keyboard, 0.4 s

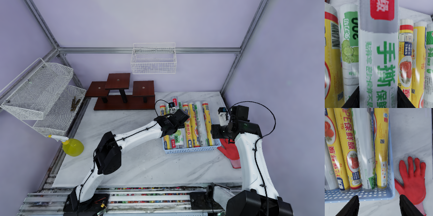R 294 614 340, -1 88 47, 100 0 2, 56. L 88 665 443, 23 70 68, 96 -29 -3, 47. Camera 793, 0 78 63, 100 0 0

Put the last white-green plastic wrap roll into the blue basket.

R> x1 L> a1 x45
